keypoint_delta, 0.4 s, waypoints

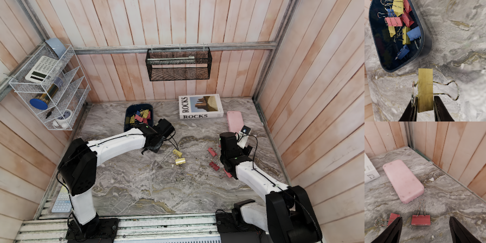R 269 722 462, 55 46 70, 79 -1 -61, 62. L -180 744 488, -31 78 54, 81 52 -28, 20. Camera 857, -1 77 64, 100 2 0

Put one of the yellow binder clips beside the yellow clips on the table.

R500500500504500497496500503 L580547351495464544531471542
